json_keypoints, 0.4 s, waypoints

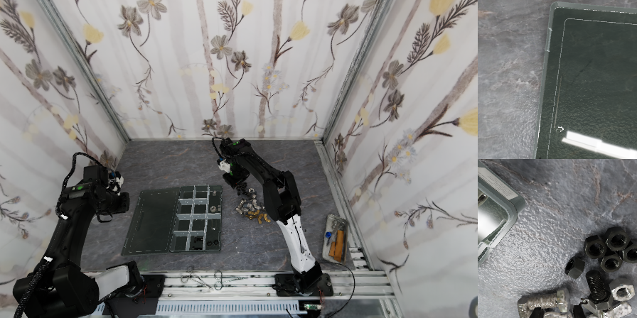R 379 -57 89, -1 7 -100, 67 -74 -5, 18. L 238 365 162, 32 5 -95, 16 -99 0, 20. Camera -130 -74 887, 64 0 -77, -1 -100 0
{"right": {"points": [379.5, -65.4, 208.5, 366.3, -43.3, 89.8, 391.3, -71.2, 87.8]}, "left": {"points": [199.8, 358.9, 275.5, 241.6, 345.2, 162.0, 235.1, 384.9, 162.0]}}

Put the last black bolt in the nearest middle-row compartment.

{"right": {"points": [380.4, -94.8, 206.9, 363.5, -84.8, 87.0, 395.6, -103.6, 86.7]}, "left": {"points": [199.9, 358.9, 275.3, 241.6, 345.4, 161.8, 235.2, 384.8, 161.8]}}
